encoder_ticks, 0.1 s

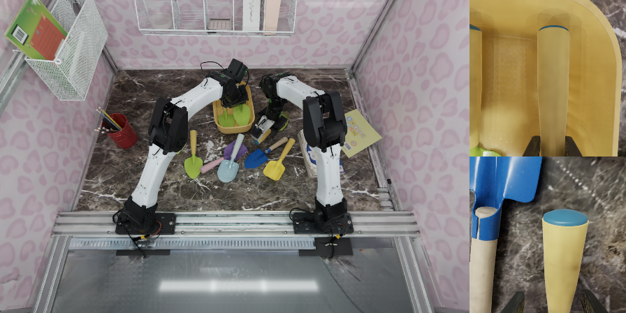R joints 21 127 99 -69 -9 -118, 359 -140 28, -18 10 -98, 66 75 -4, 46. L joints -34 139 123 -43 -1 -44, 495 -27 58, 41 -27 -87, 12 -93 34, 18. Camera -185 -8 877, 46 0 -89, 0 -100 -1
2282,3493,3179,1258,1946,702,46,1660,3635,3445,1554,2038,1542,18

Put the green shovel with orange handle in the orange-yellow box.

2293,3481,3131,1328,1949,724,46,1661,3645,3420,1591,2040,1542,0
